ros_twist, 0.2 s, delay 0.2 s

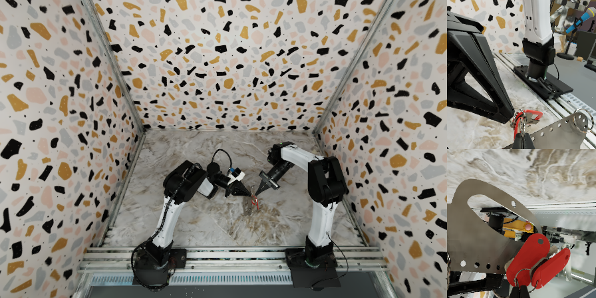R 230 -96 131, -54 67 -50, -70 -69 -17, 2. L 229 -55 125, -51 -86 1, -85 51 16, 2. Camera -144 77 874, 64 -3 -76, -1 -100 3

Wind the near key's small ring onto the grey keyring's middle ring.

right_twist: {linear: {x: -0.007, y: 0.002, z: -0.001}, angular: {x: 0.00, y: 0.00, z: 0.00}}
right_gripper: {position: 0.000}
left_twist: {linear: {x: 0.005, y: -0.004, z: 0.000}, angular: {x: 0.00, y: 0.00, z: 0.00}}
left_gripper: {position: 0.000}
